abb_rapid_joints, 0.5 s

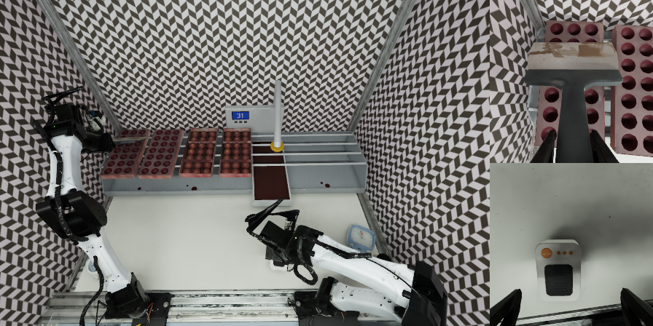R joints 57 60 42 -62 17 63, 140 -183 100, 30 -5 -95, -15 -99 0, 92. L joints 22 119 130 -66 11 16, 487 472 263, 58 5 -82, 6 -100 -1, 34. Camera -112 -53 879, 64 1 -77, -1 -100 -1
T_ROB_R: MoveAbsJ [56.6,60.3,41.6,-62.1,16.9,63.3], vmax, fine, tool0;
T_ROB_R: g_MoveTo 91.6;
T_ROB_L: MoveAbsJ [22.0,118.9,130.2,-66.1,11.1,15.5], vmax, fine, tool0;
T_ROB_L: g_MoveTo 33.7;

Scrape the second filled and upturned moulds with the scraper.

T_ROB_R: g_MoveTo 92.8;
T_ROB_L: MoveAbsJ [28.3,100.8,106.9,-69.0,12.3,23.0], vmax, fine, tool0;
T_ROB_L: g_MoveTo 0.0;
